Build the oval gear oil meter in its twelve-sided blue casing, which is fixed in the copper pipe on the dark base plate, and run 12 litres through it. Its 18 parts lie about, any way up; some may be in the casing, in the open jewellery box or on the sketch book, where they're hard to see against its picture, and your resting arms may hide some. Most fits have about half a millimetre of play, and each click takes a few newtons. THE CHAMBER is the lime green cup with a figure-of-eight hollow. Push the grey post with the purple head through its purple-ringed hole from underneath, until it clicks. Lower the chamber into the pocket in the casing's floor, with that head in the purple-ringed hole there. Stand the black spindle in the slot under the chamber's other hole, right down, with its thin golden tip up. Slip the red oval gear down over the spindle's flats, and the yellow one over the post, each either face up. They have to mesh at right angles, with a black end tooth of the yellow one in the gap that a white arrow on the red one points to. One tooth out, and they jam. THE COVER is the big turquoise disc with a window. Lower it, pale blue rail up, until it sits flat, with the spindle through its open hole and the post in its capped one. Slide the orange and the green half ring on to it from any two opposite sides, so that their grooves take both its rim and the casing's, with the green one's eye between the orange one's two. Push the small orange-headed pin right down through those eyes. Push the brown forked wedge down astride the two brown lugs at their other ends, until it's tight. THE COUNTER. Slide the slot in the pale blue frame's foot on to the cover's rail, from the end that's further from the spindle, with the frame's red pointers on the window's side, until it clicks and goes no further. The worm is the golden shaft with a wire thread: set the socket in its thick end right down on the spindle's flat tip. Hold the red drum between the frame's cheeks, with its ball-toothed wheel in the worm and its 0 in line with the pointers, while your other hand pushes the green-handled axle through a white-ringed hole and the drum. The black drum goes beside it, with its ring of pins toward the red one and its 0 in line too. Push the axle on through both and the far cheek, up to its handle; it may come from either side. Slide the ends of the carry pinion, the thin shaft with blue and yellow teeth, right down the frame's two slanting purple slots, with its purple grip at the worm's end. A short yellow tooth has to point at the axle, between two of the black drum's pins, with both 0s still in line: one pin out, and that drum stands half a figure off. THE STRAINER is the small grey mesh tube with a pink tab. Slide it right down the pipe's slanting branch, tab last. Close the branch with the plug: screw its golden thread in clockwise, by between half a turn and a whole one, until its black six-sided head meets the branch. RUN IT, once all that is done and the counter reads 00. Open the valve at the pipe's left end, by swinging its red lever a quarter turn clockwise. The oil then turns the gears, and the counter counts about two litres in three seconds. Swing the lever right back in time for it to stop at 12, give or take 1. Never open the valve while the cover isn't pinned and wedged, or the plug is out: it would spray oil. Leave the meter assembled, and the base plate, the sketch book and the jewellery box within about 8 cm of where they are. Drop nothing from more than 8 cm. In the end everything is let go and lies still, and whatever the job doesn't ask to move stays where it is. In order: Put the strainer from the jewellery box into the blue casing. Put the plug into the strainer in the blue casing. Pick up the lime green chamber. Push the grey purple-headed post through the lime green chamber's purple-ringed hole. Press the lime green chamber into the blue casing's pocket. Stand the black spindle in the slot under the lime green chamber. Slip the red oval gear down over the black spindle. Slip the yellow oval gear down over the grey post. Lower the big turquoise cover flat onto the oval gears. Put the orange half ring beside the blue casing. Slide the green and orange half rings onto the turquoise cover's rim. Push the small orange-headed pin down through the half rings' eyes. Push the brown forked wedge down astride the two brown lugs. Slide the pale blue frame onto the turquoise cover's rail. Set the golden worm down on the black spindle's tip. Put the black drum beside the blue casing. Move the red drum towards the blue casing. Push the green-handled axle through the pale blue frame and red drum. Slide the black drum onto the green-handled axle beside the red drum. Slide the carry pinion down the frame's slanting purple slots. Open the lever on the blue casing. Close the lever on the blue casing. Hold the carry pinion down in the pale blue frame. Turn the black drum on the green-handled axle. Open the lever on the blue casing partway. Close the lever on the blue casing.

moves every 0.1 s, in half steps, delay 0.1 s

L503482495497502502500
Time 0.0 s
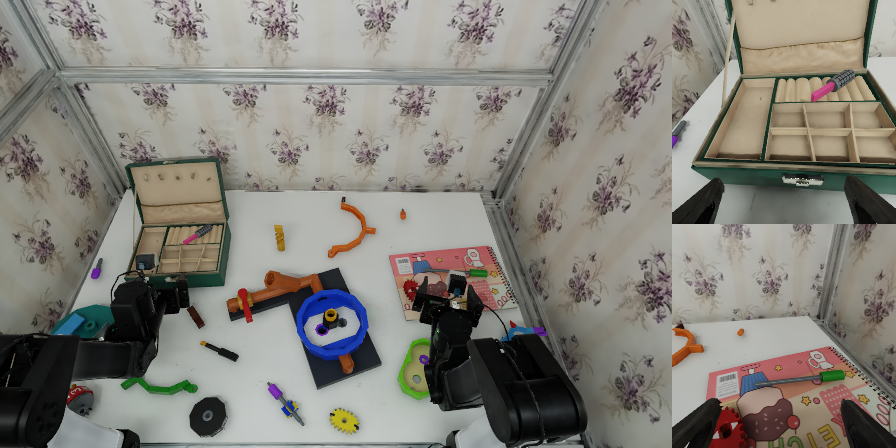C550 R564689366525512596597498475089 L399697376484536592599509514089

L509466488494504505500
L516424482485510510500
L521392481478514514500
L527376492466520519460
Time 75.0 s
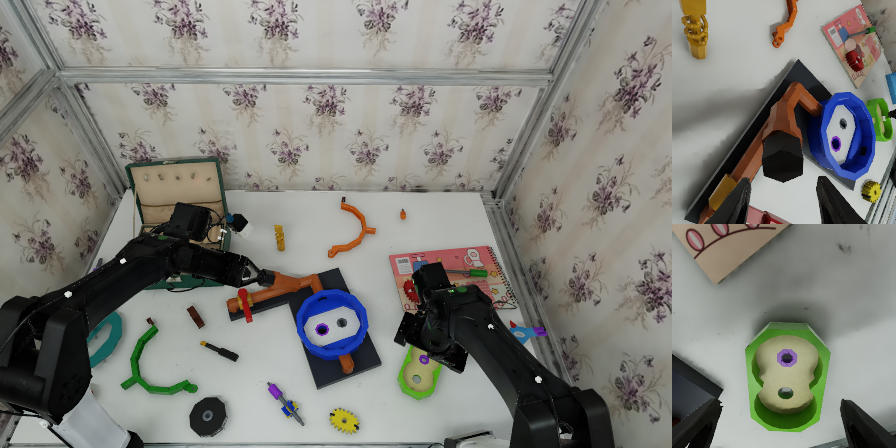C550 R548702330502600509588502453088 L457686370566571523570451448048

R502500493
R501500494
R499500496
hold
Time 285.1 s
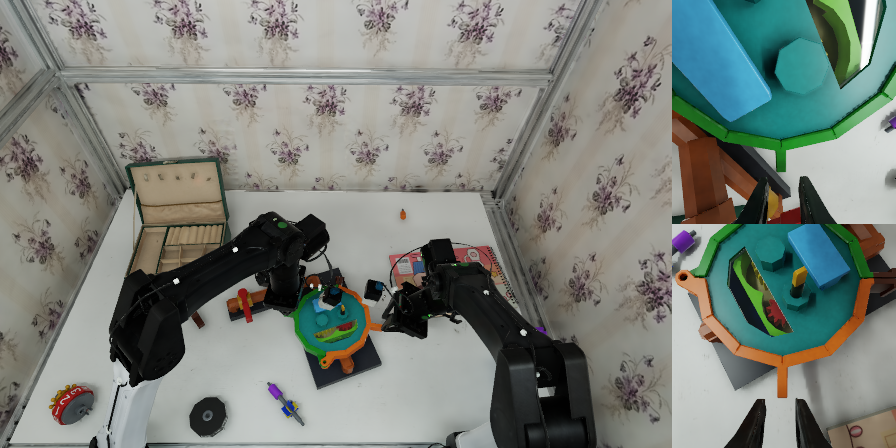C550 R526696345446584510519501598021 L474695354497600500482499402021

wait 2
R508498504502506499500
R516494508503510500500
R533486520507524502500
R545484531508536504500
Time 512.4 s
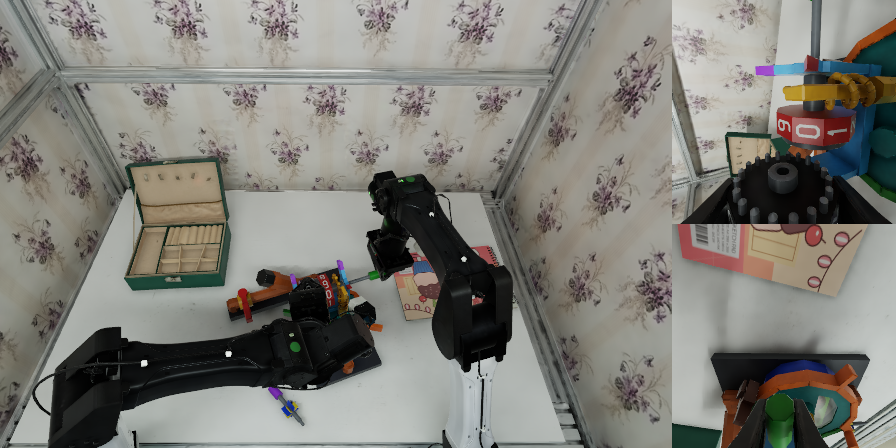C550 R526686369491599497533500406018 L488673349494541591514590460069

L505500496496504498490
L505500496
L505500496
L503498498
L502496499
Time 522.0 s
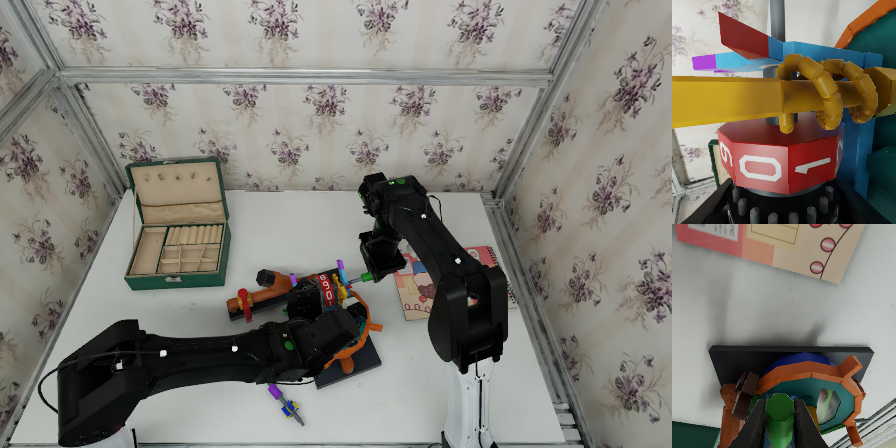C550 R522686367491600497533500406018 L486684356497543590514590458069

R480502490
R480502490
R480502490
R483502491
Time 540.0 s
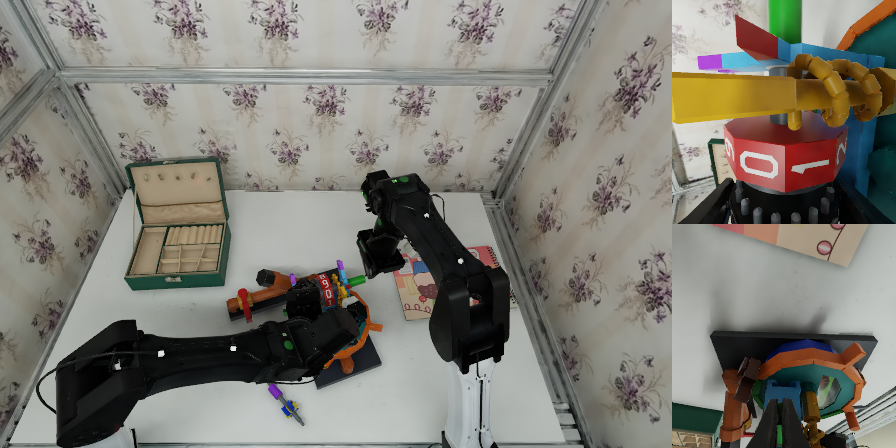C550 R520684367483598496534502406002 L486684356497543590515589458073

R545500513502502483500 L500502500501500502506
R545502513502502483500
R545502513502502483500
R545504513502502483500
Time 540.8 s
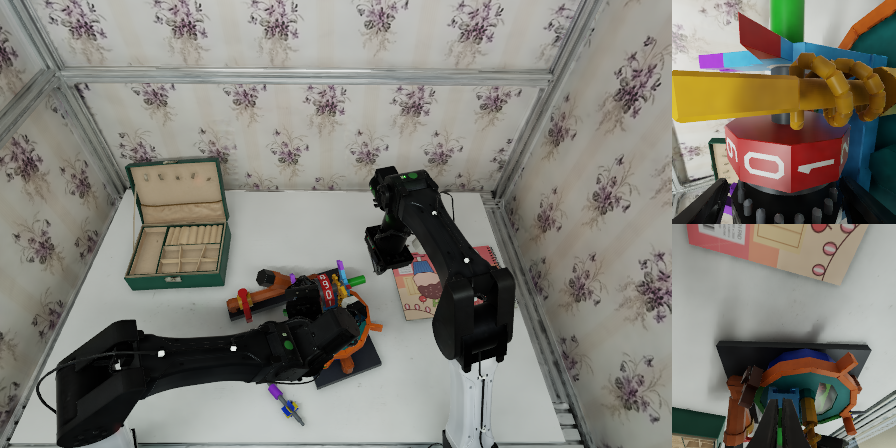C550 R524682369486599497534502406002 L486684356496543590515590458081

R504506502
R501506502
R498506501
R497504500
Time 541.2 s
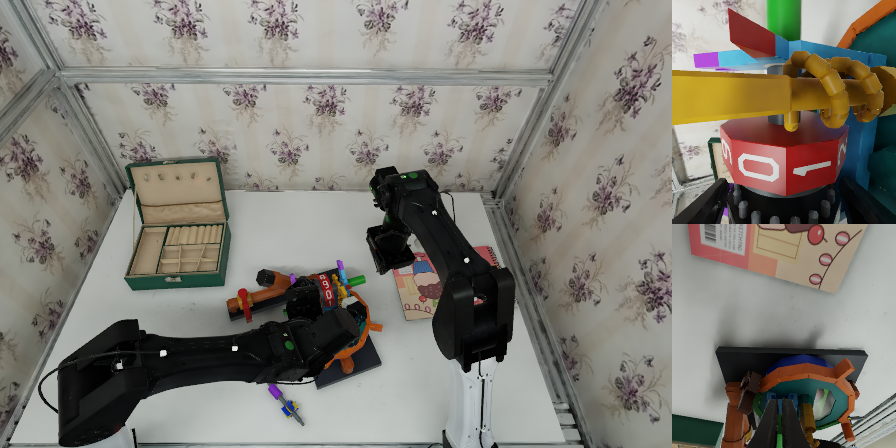C550 R526683369489599497534501406002 L486684356496543590515590458081

hold
hold
hold
hold
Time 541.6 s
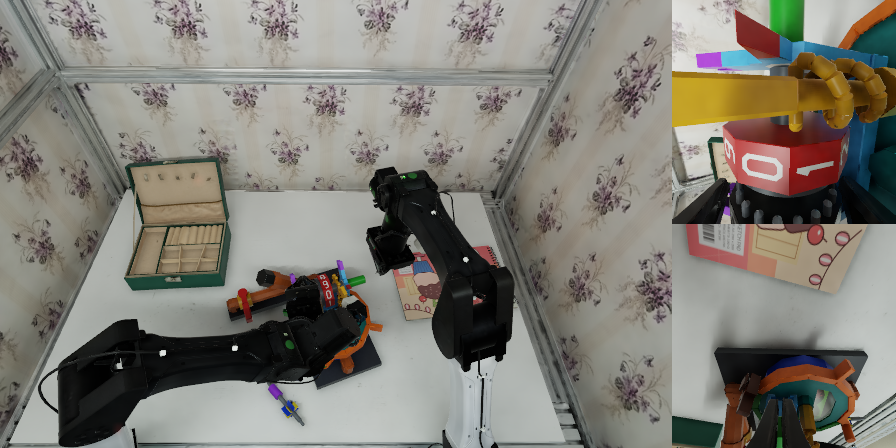C550 R526683369489599497534501406002 L486684356496543590516589458081

L502500496
L504500492498502501500
L503498490
L503496488
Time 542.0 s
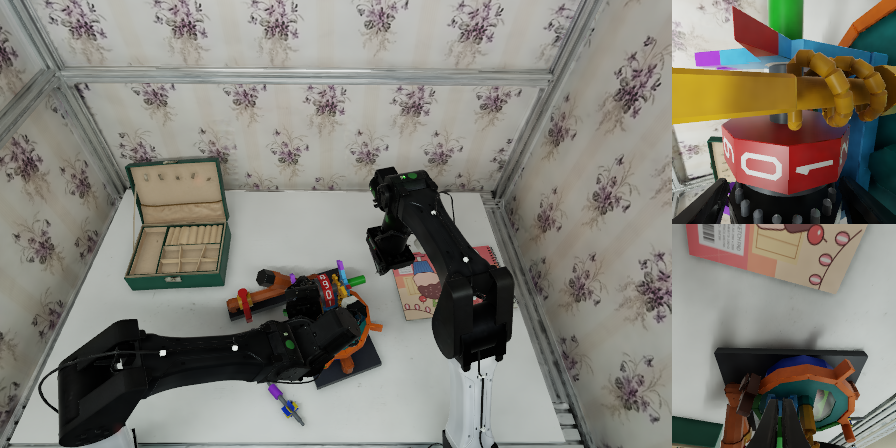C550 R526683369489599497534501406002 L485684356495543590515589458081

L502494486
L500492484
L499488483
L499486483
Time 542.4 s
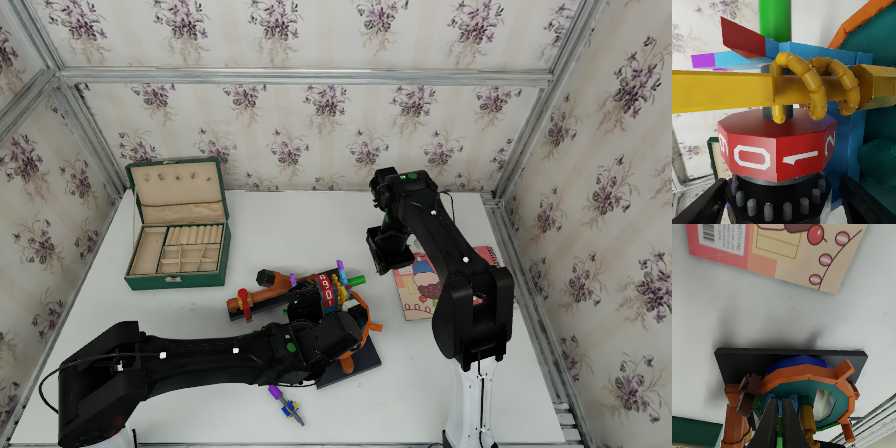C550 R526683369489599497534501406002 L486684354495544590514589457081

R509496485507496505500 L500478474
R517492469512490509500 L499474470
R522480444522482516500 L498468458
R522454440537476522500 L496462452
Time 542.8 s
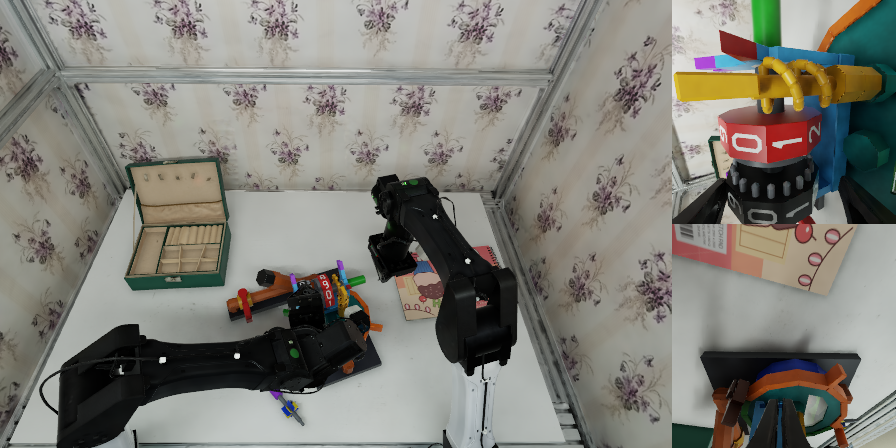C550 R528686364489599494535499406002 L487684350495544590513589457081

R511448459539478520500 L493462462
R494446464541474516526 L489456473495496484500
R484456460540470515526 L484452482486494473500
R484470457531472511514 L486454485485494471500
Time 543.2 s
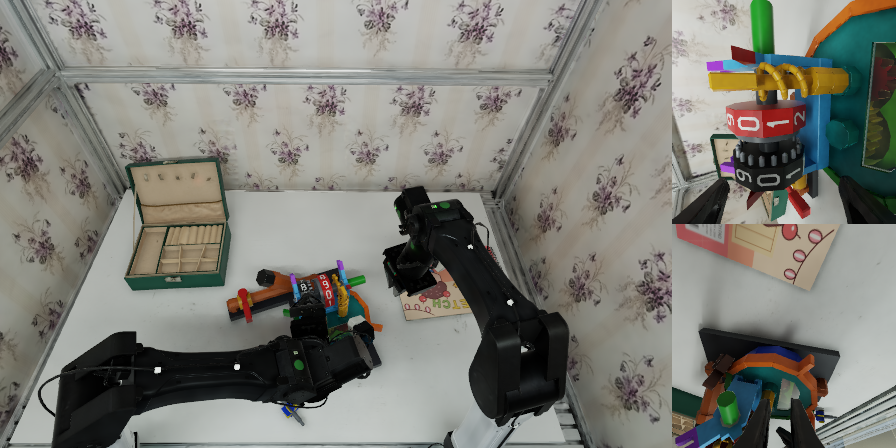C550 R531680354480598508543516411020 L488682344496545589514589456081

R476458450533470510500 L489456486480496465500
R466452450536468507500 L490464487477496464500
R467458452532470505500 L489474489477498467500
R462456448531470504500 L491470492476498466460
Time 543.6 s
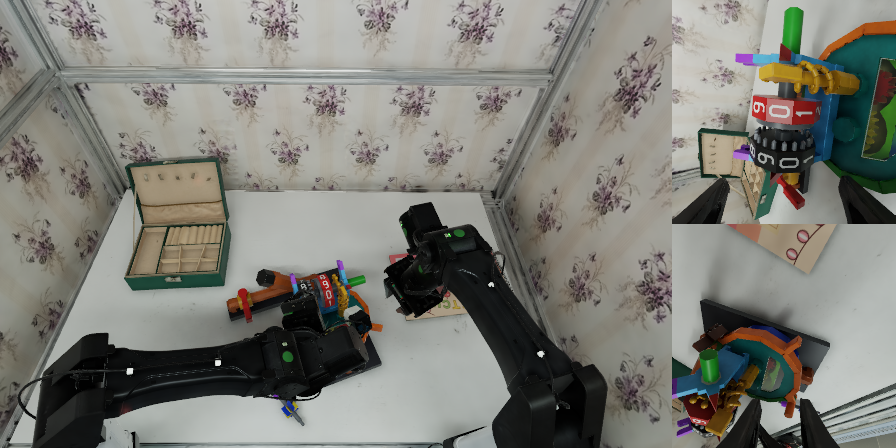C550 R529675344476595517553528420027 L487676343500551586528582451081

R456456451530472499500 L492470493474498464460
R456462451529472498500 L495468494476500466472
R455462452528474493500 L495466497474500464492
R459464454528478491500 L495466497473500463500
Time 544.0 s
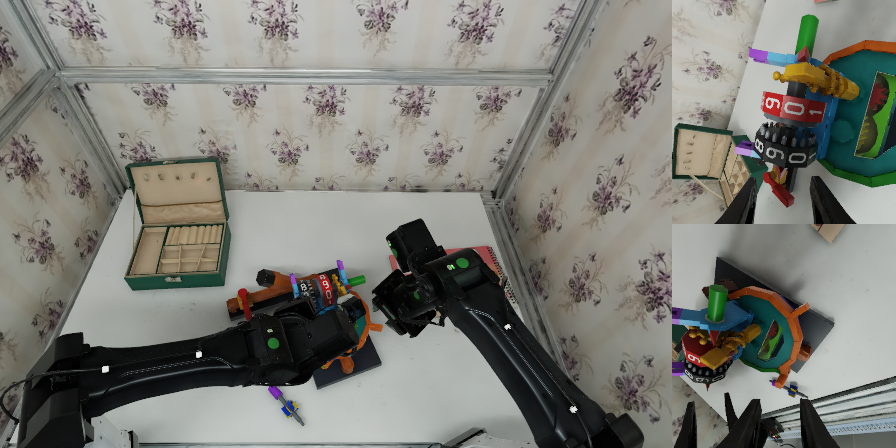C550 R521668334471592524565538434027 L486673343506559580541572444036

R459468458527480489500 L496466498474500464500
R458468459526482487500 L496464498476502463500
R455466459526482485500 L497462500475502461500
R460466468525486486500 L497464500476502463500
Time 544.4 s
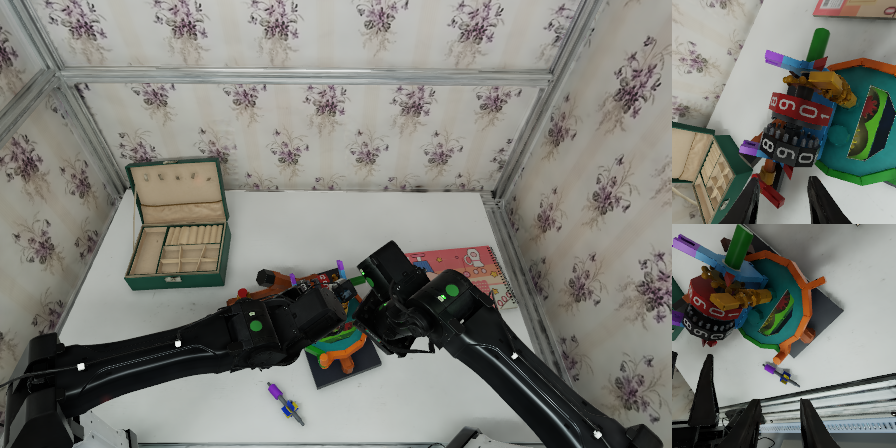C550 R512665325472592528578539451027 L485670345513566574552559438035

R457464471526484485500 L498458504476502460500
R453470473524484481500 L499458506474504457500
R460478478519486482500 L500462503479504463500
R457482478520484480500 L501456507476504460500
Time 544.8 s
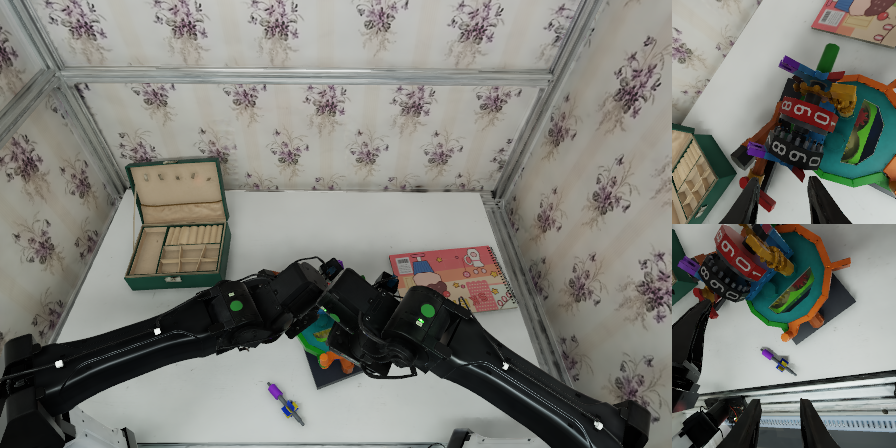C550 R502661317475591532587536467027 L483667348521571567563543435035

R456486476520480477500 L502452509475506456500
R445490469520472474500 L496446518471504449500
R444496470519468472500 L496442521471504447500
R453504476518468471500 L500438520471506444500
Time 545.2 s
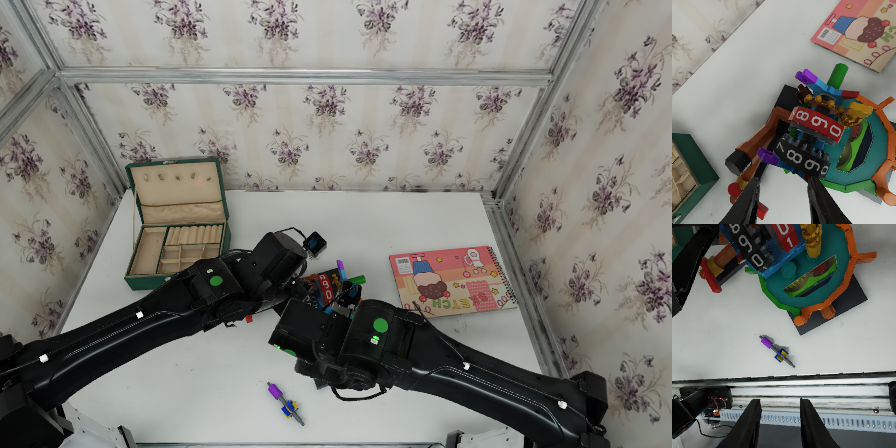C550 R493661310481592533595525483028 L481663353531574560571523434035

R456510479517466469500 L504438518471508444500
R462518481514464469500 L504438518471510444500
R465524484511462469500 L506438518471510444500
R469530486509458470500 L509444521470510445500
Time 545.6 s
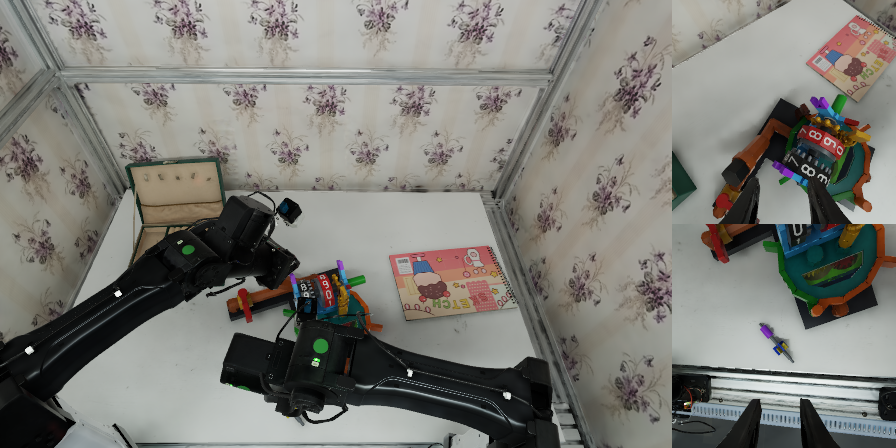C550 R484665305490594534599511501028 L478656361546572552577496436035

R472536487507456469500 L510452523469510448500
R475542487507456469500 L510460525468512449500
R476548489504454469500 L508460527468512449500
R481556492502454470500 L507452525468512446500
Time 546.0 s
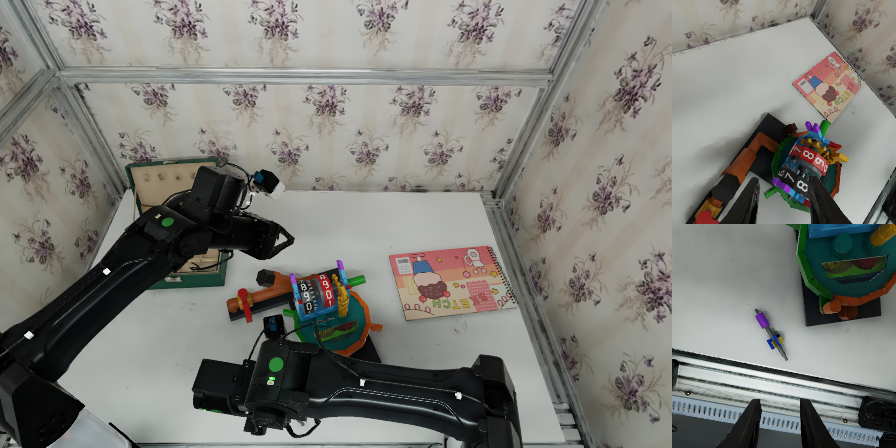C550 R479673302499595532598494521028 L475650369561566544575470442035

R483562495501454472500 L507448525470510445500
R489572496498452471500 L507444525470510445500
R492582493495452471500 L508442527472510445500
R496588495492452473500 L508438529477510444500
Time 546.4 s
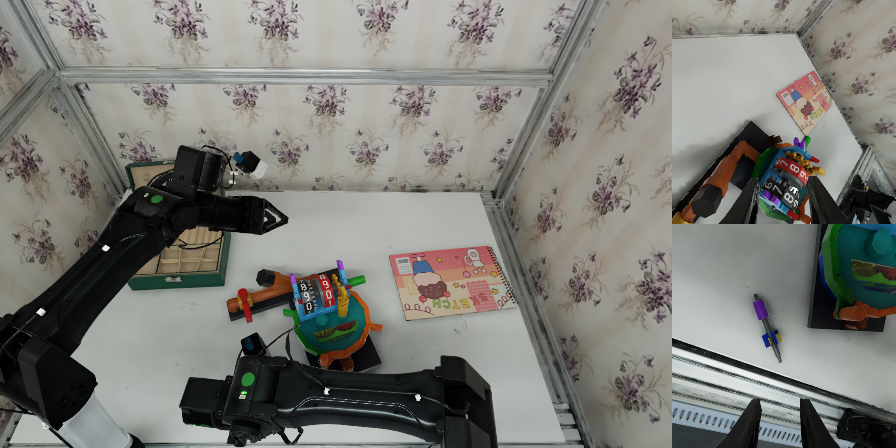C550 R478684301508595531589479541028 L473645377573557537568444452035

R499588498490456475500 L507438525478510446500
R496566498492464483500 L508446514485512456500
R497558500492470486500 L507442515487512457500
R497550500493474491500 L505440516487510457500
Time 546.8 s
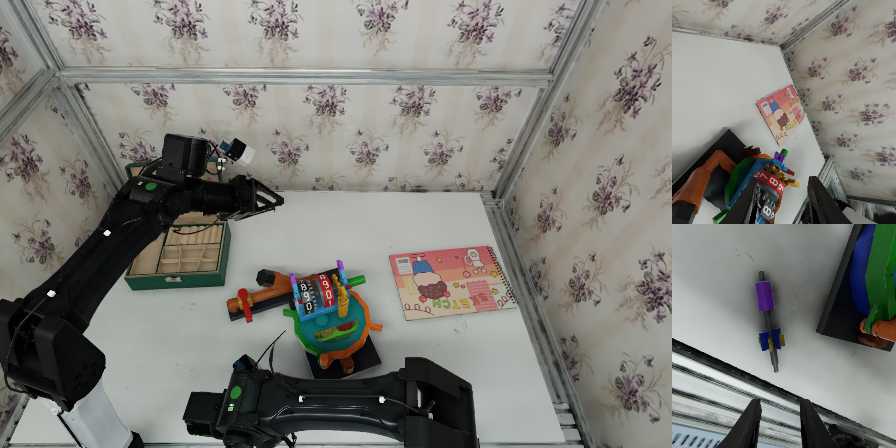C550 R479696300516594529576469557028 L472641383583546532555426463035

R500544500494478492500 L504444515490510462500
R499530498495484494500 L503448513492508463500
R496516498496490498500 L503450510493510465500
R497508500498494501500 L502452509494510467500
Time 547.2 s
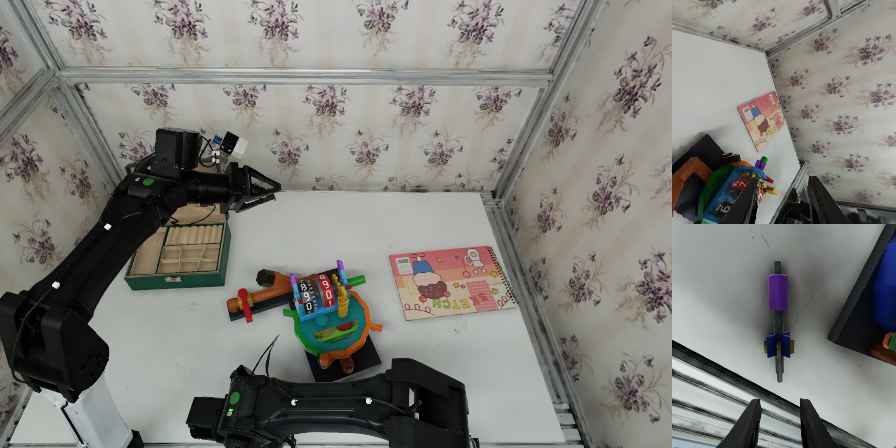C550 R479702300518594528569468565028 L472637387589535530544415471035

R499506498 L501458507495510471500
R500506500 L501468502498510478500
R502504499 L502472499500510480500
L500472500500510480500
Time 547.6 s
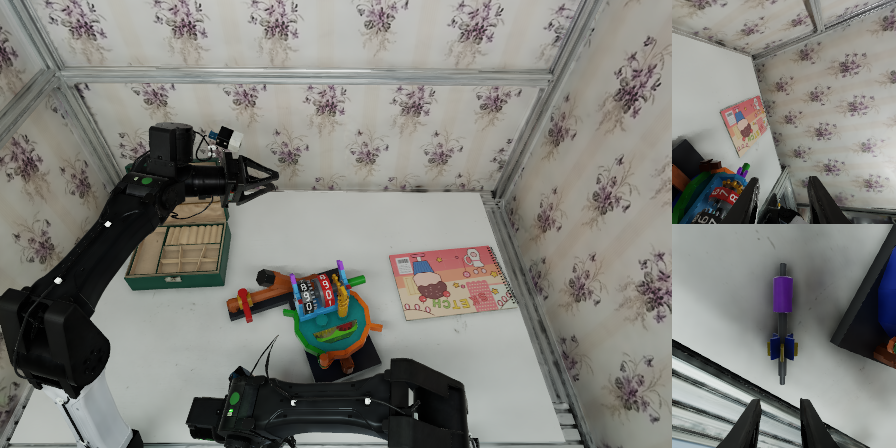C550 R479703300517595527568468566028 L471633389592527530534409477035

L498474501498510478500
L497480502497508480500
L499488498498510484500
L501496494501510489500
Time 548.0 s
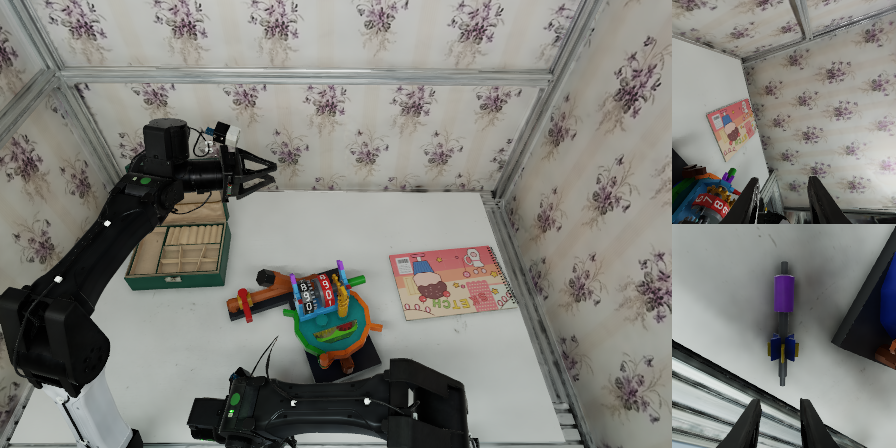C550 R479703300517595527567468567028 L471629391593520530527406480035

L501498492504510492500
L501502492503510495500
L500500490505510496500
L500500490505510496500
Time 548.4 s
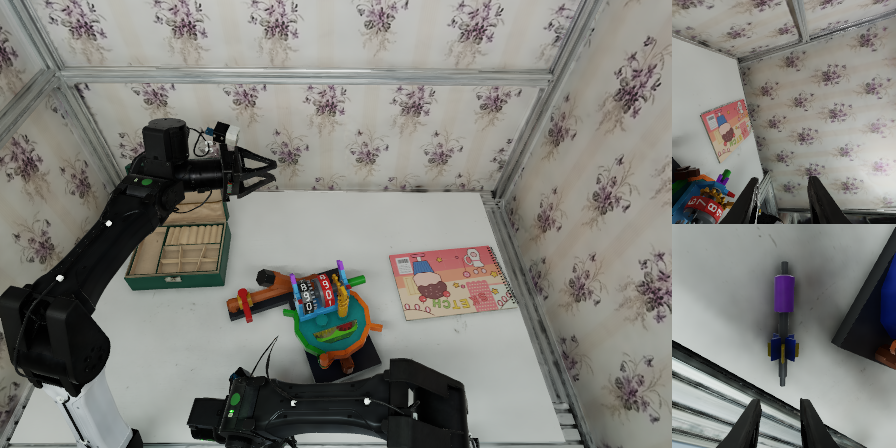C550 R479703300517595527567468567028 L471628392594518530524405481035

L499502493505508496500
L501502494503506498500
L499500496
L500496497
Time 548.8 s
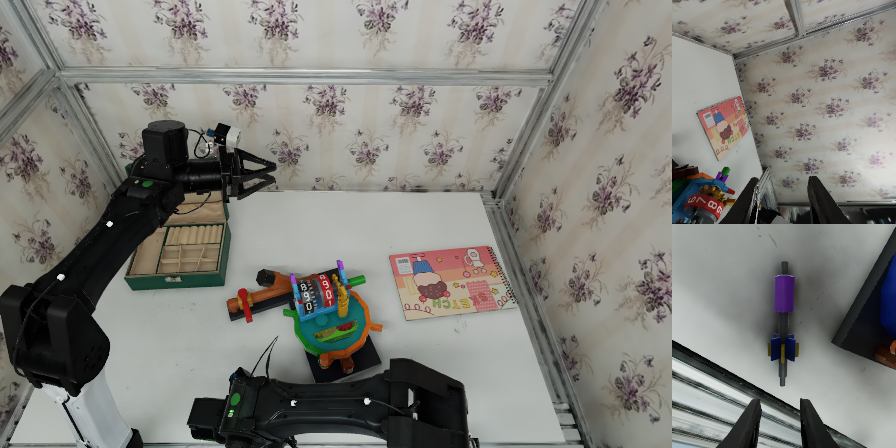C550 R479703300517595527567468567028 L471629391595516527522405479035

hold
hold
hold
R502512506 L500496480495494504500
R506526511 L498492458489488506500
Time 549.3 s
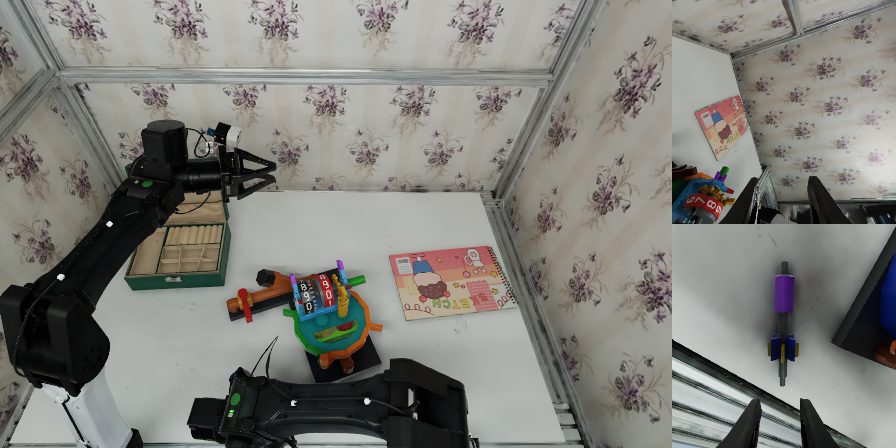C550 R479703300517595527567468567028 L471629390595516526521405479035

R505534513 L501492430480480510500
R501534517 L504478408477474513500
R494526515 L509470417483476511500
R494524512 L515492425480474513471
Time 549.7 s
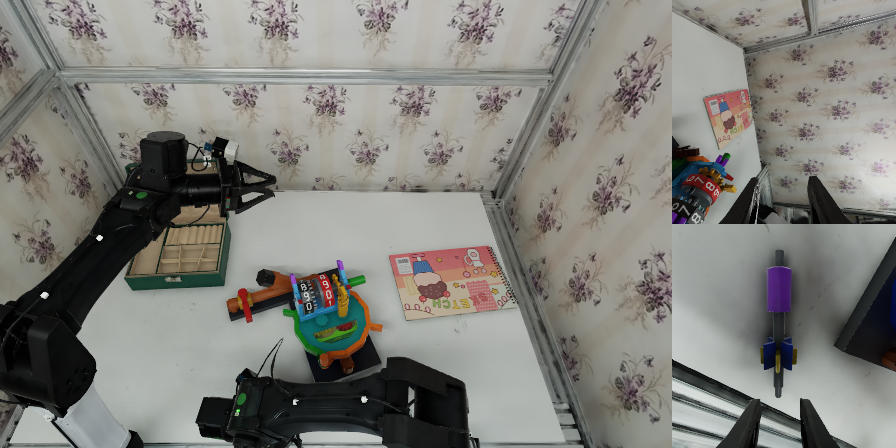C550 R481708301518595527567468567028 L471630382593523530527404489035

R496526511 L517524438471472518471
R497526510 L515542450469472519488
R496524511 L520550451470474521500
R496524511 L519552450472474522505
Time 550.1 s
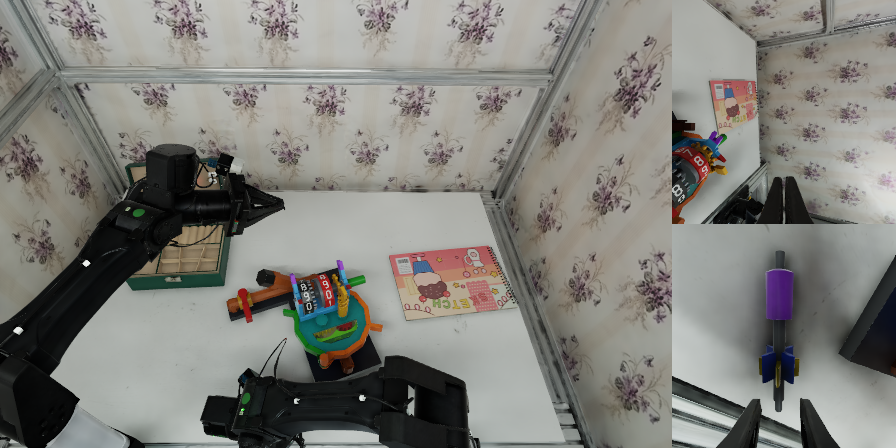C550 R481710302517595527568469567028 L476632371588532535534406500001

R499524511 L519548452473474521505
R500524510 L521552453474476523500
R502522509 L519556457477476526500
R501522507 L516558459477478526500
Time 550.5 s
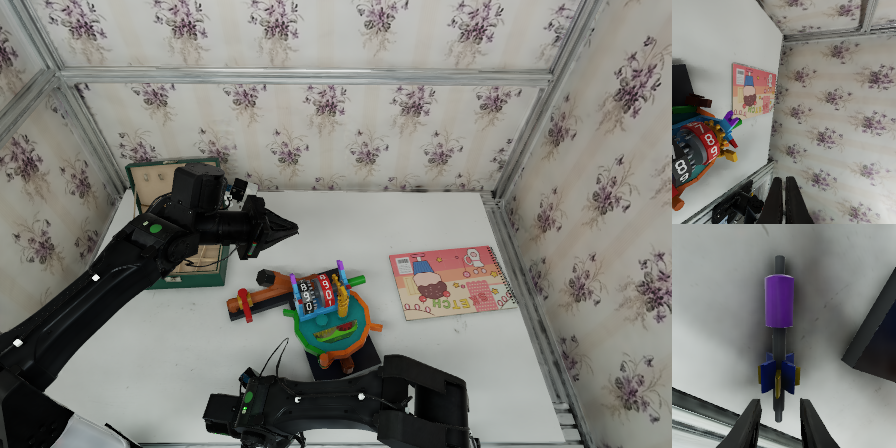C550 R481712303515595527568470567028 L483641364581546535544411515002

R501520507 L515564460477480529500
R501518507 L514572463476480531500
R502516506 L511574469477482533500
R502516506 L512586470477484539500
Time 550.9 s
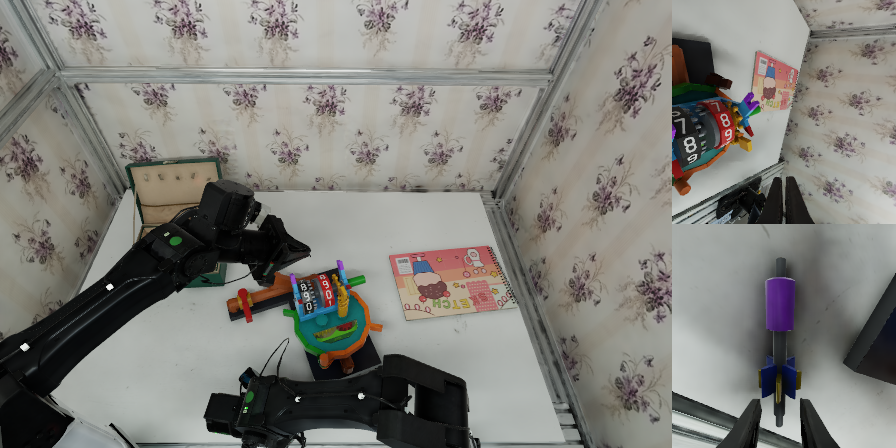C550 R481712303515595527568470567028 L488649357574558534553419525002

R504516505 L507584474478486540500
R504516505 L503566478482488535500
R502514503 L495546481487490533500
R502512503 L489534483491492530500
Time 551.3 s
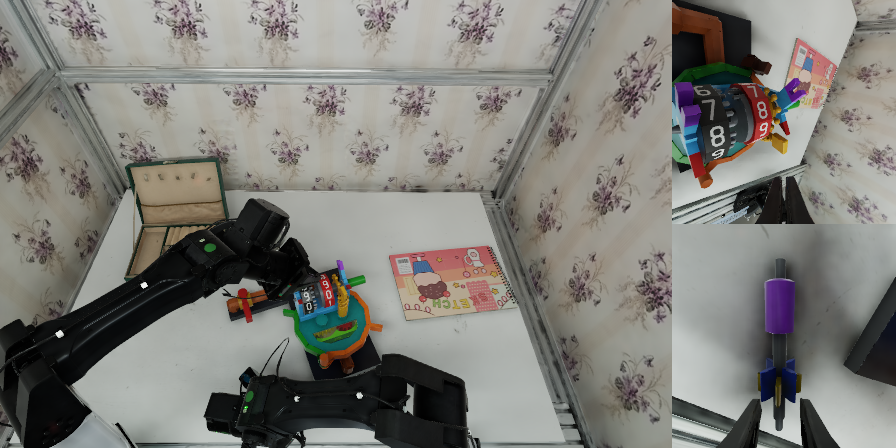C550 R481713303516595527568470567028 L492663352562574527565432534002

R501506502 L489528483494494528500
L488528484493496526500
L487520487494496522500
R500498503502502499480 L487516490495496519500
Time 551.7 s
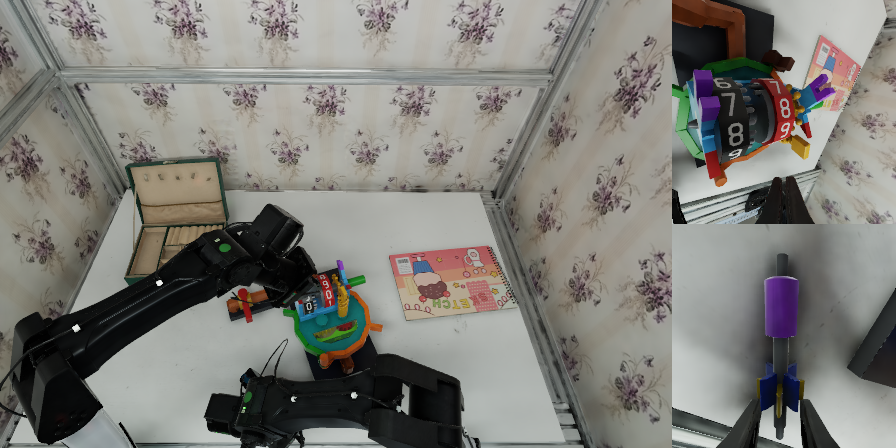C550 R481714303517595527568469567028 L492668350554581524572441537002

R500498503502502499480 L486512488498498520500
R500498503502502499490 L485512487498498520500
L486510488499500518500
L484510490499500518500
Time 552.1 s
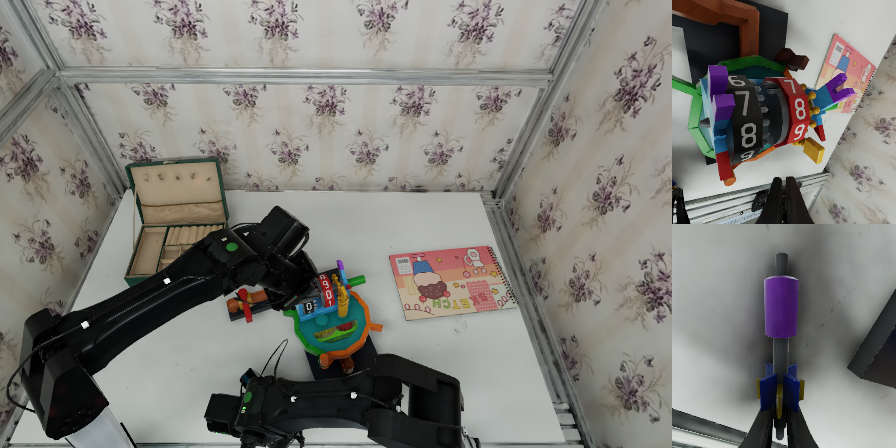C550 R481715303517595527567469567009 L491670348549584522575446538002

L484508490499500518500
R500498500501500502491 L487504493500500516500
R500498500501500502491 L488502494500500513500
R500498500501500502492 L488500494501500512500
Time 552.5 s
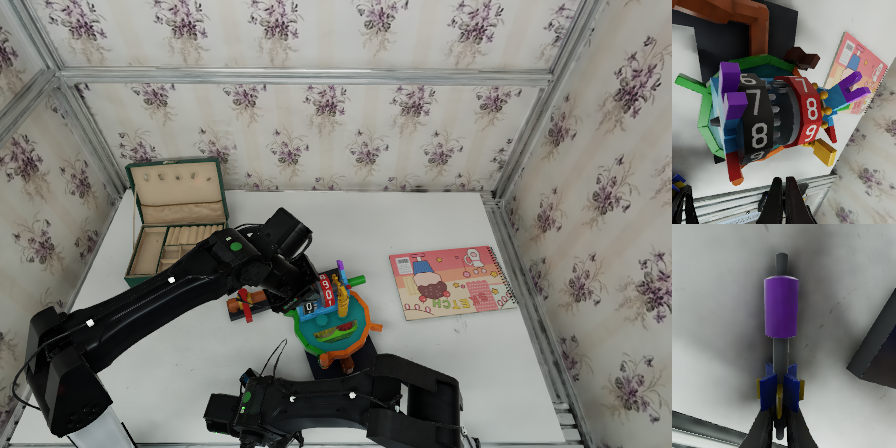C550 R481715304517595527567468567008 L490672348546586520578450538002

L489498496501498512500
L489496496502498509500
L492496496502498509500
L492498496501498507500
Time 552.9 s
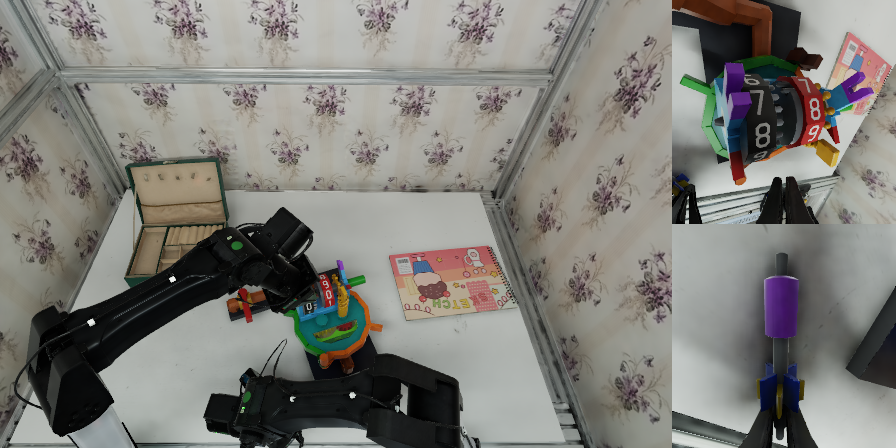C550 R481715304517595527567468567008 L490672347544587520579451538002

L493498498
L496500498
hold
hold
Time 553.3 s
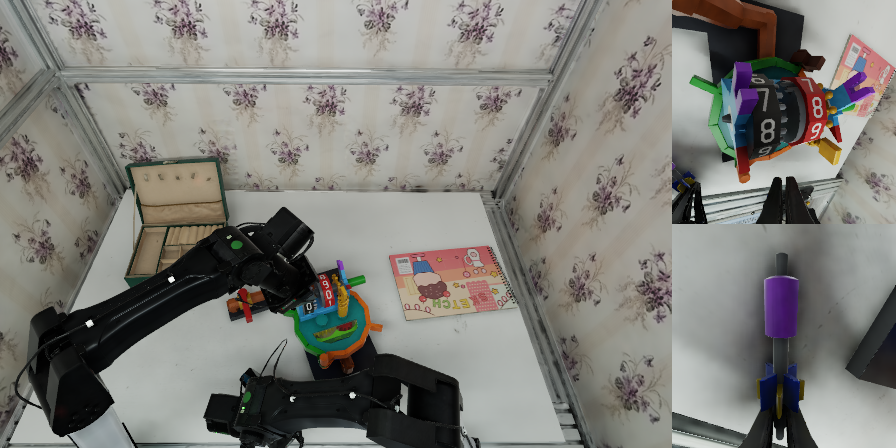C550 R481715304518595528567468567008 L489672347542588521580453538002

hold
hold
hold
hold
